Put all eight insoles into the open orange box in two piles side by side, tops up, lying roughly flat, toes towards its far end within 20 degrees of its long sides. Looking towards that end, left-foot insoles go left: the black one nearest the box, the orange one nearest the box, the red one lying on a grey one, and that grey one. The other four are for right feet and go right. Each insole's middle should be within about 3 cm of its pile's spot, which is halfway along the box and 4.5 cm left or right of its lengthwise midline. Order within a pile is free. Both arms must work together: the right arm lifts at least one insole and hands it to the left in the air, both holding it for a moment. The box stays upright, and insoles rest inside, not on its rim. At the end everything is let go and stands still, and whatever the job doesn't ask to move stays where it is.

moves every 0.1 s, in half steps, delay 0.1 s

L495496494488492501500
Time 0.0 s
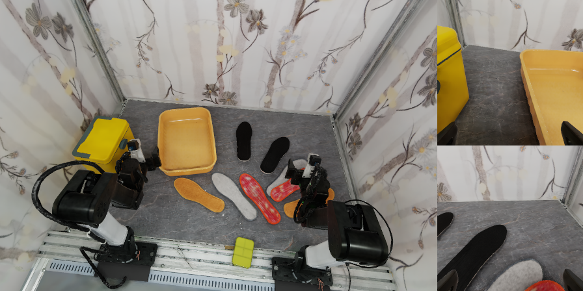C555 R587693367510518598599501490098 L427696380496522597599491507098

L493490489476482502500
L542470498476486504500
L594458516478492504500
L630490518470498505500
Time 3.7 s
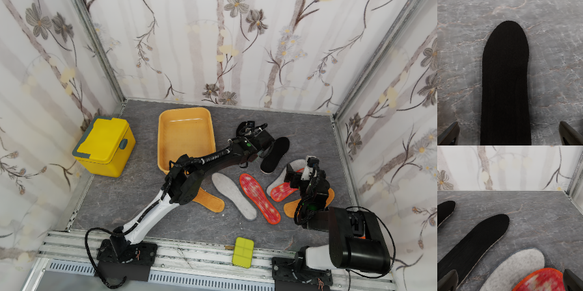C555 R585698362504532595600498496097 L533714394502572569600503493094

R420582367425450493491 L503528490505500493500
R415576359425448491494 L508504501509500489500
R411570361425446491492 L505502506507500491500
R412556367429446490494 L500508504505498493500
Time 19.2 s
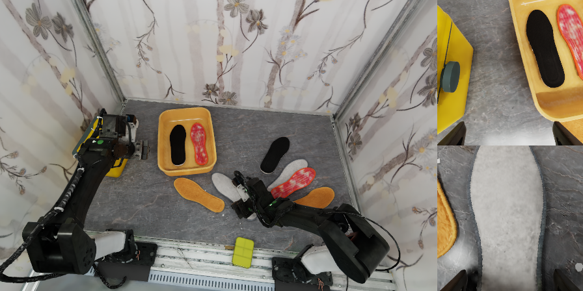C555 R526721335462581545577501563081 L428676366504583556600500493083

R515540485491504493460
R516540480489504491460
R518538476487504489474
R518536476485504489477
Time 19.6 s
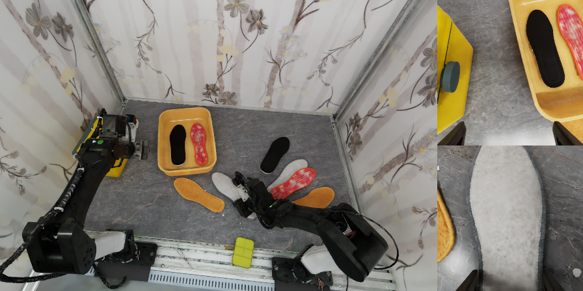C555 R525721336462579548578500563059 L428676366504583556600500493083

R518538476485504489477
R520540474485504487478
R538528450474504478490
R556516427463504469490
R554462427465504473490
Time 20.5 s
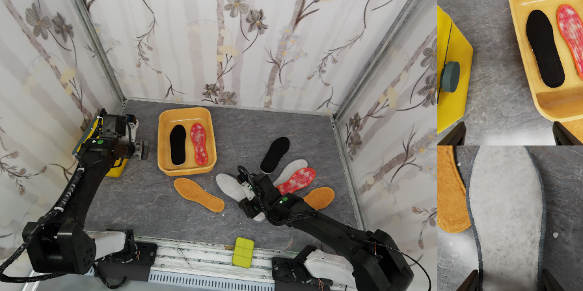C555 R529700330465584541578501563059 L428676366504583556600500493083

R496334518506514501490
R471370559508522503490
R448410589506528503490
R431474609502532500490
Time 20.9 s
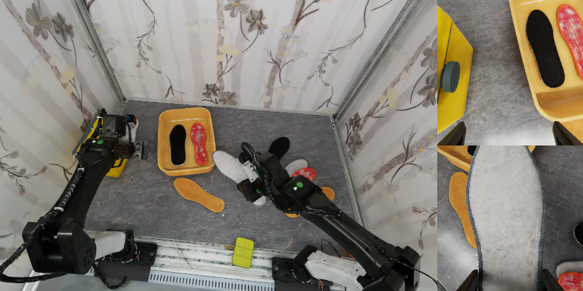C555 R523674339463578550581501558059 L428676366504583556600500493083

R424506617500534498490
R421506626506536501490
R416492636512538505490
R414486638515538507490
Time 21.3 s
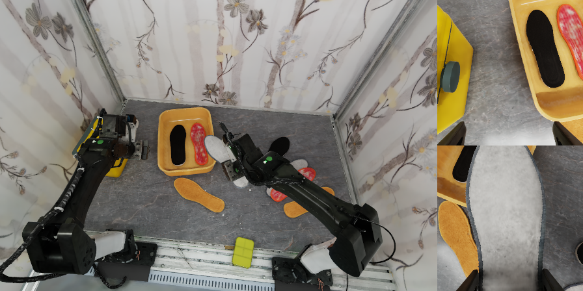C555 R511678357472581552588500547059 L428676366504583556600500493083

R414488636515538507490
R414492638515538507490
R414494636515538507490
R406500639519536512490
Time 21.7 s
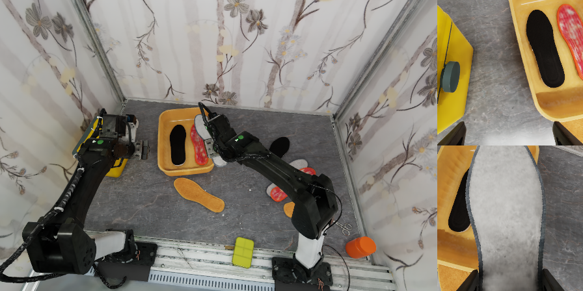C555 R495677379477576561594502533059 L428676366504583556600500493083

R400508640524534516490
R434552592515528507490
R470594545502522498490
R501584508495516492490
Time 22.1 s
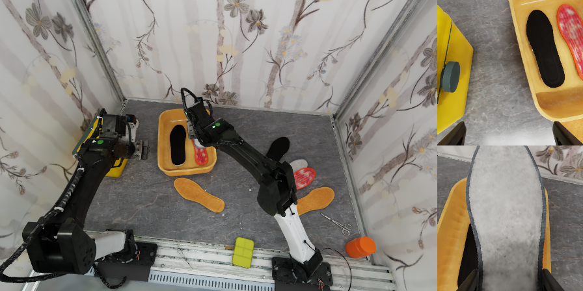C555 R482682396480570569597506523059 L428676366504583556600500493083

R503550506500512496490
R499522508504510498490
R497512508504508500490
R497514506504508498490
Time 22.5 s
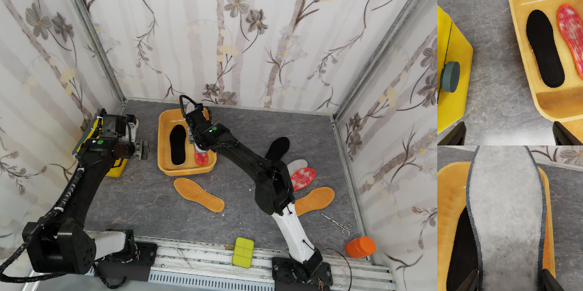C555 R483687396482571568598505520059 L428676366504583556600500493083

R497514506504508498490
R496516504502506498490
R498514504
R500506504
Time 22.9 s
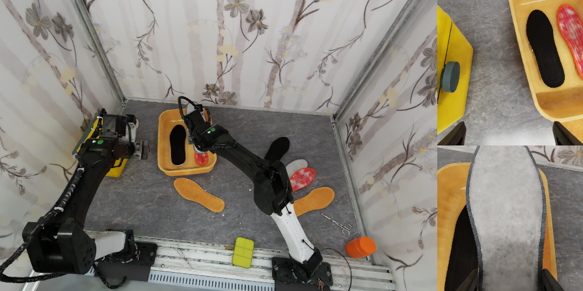C555 R482689396485571569598503518059 L428676366504583556600500493083

R500494504
R500488504
R500490502
R500496500
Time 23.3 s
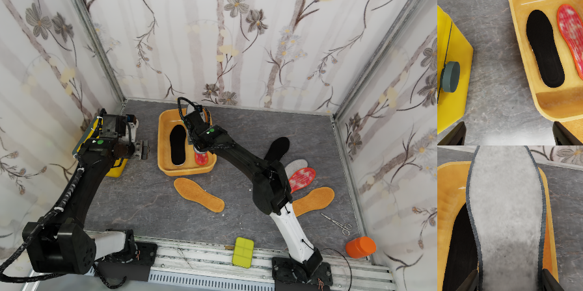C555 R482688396485570570598504517059 L428676366504583556600500493083

hold
hold
R500534502495500492490
R501566506489502485490
R489598517488502483490
